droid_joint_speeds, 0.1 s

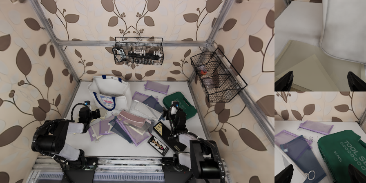R joints 0 72 14 40 -4 0, 347 -292 126, 95 7 -32, 6 -100 -3, 94. L joints -2 89 21 32 -9 -7, 362 314 56, 82 11 -57, 15 -99 1, 94. Camera -122 -57 896, 63 1 -78, 1 -100 -1

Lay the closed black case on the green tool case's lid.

[-0.03, -0.57, 0.70, -2.19, -0.16, -0.65, 0.00, 0.00, 0.00, 0.00, 0.00, 0.00, 0.00, 0.00]
